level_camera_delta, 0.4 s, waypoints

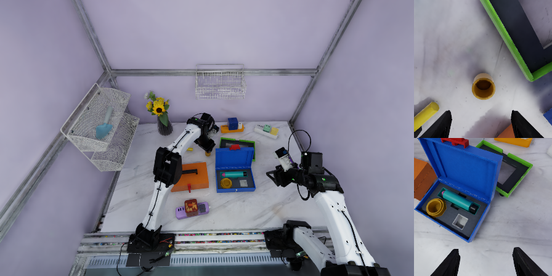R 302 682 376, -41 70 58, 85 7 52, 60. L -4 788 590, 17 97 19, 73 1 -69, 65. Camera 874, 0 77 64, 100 0 0

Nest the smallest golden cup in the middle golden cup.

R500500500500500500501 L504533504499501500501
